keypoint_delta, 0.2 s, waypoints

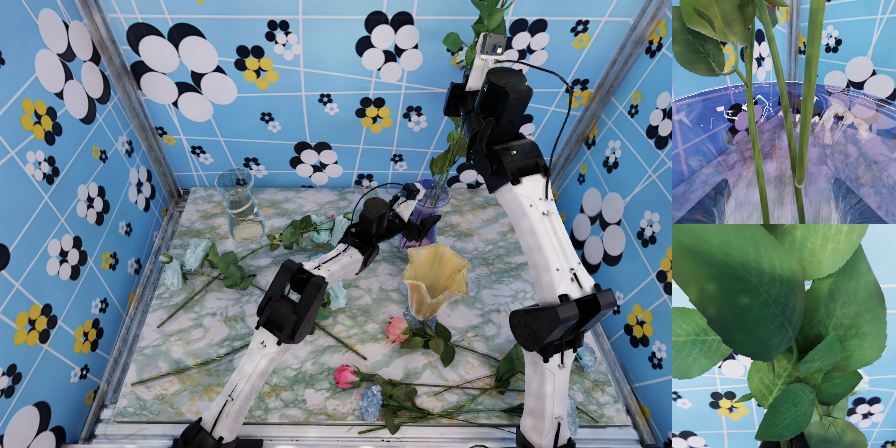R 254 377 687, 6 -4 100, 100 2 -6, 3. L 238 733 666, 87 2 50, 50 -1 -87, 73. Camera 888, 0 77 64, 100 0 0

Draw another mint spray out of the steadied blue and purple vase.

R519447463469462493460461499 L500500500493500512507500488
